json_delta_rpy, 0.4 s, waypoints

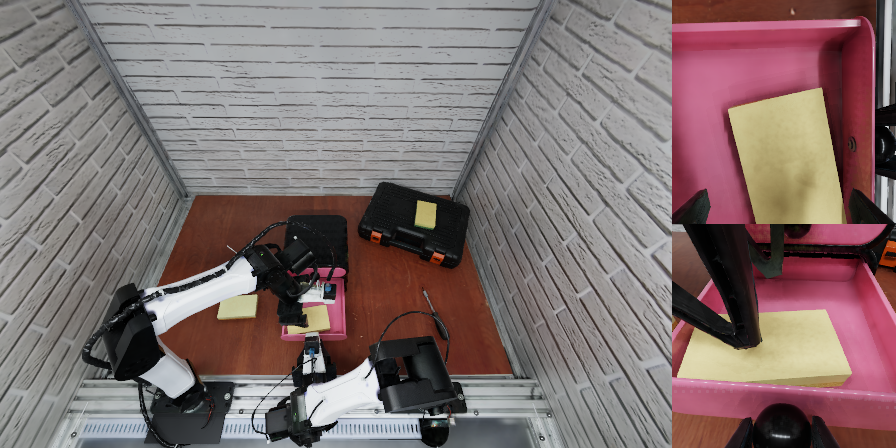R 106 -9 97, 93 9 -37, 10 -100 1, 31. L 187 16 138, -7 -34 -94, -100 4 6, 79. Camera -116 -56 882, 63 -1 -78, 0 -100 1

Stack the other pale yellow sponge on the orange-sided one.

{"right": {"position": {"x": -0.2, "y": -0.1, "z": 0.0}, "rotation": {"roll": 0.0, "pitch": -0.1, "yaw": 0.0}, "grip": 0.22}, "left": {"position": {"x": -0.6, "y": -8.2, "z": -11.5}, "rotation": {"roll": -0.6, "pitch": 2.3, "yaw": 7.4}, "grip": 0.77}}
